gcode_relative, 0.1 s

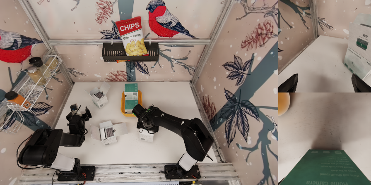R 247 -117 83, 22 -8 -97, -23 -97 3, 81. L 358 355 123, 92 35 -19, 36 -93 -1, 88. Camera -117 -47 874, 64 -1 -76, -2 -100 0

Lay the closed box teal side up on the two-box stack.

T1 G91 G1 X0.0 Y0.0 Z0.0 A0.0 B0.0 C0.0 S67.6
